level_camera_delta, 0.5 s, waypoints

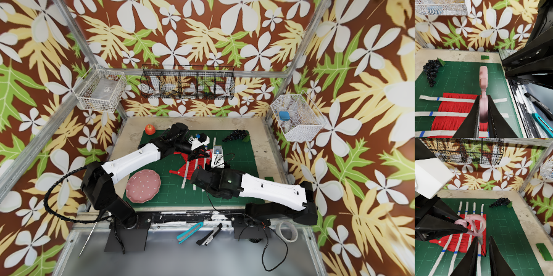R 58 600 329, 5 42 90, 100 -5 -3, 20. L 13 633 370, 90 44 -6, -2 -10 -99, 9. Camera 880, 2 80 60, 100 -2 0

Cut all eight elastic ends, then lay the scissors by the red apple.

R495506502506502498499 L493493488491503498491
